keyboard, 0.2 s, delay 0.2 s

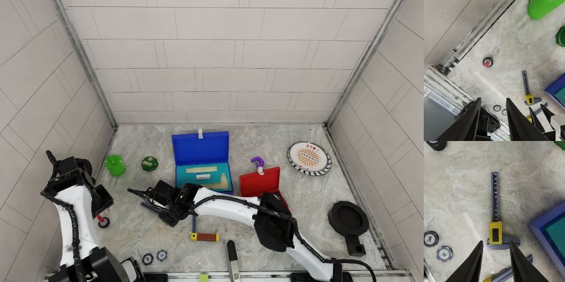R -155 826 348, -37 91 20, 47 0 88, 42. L -364 717 313, -13 98 17, 70 -3 72, 41. Camera 886, 1 76 65, 100 -1 0

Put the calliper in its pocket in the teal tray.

-
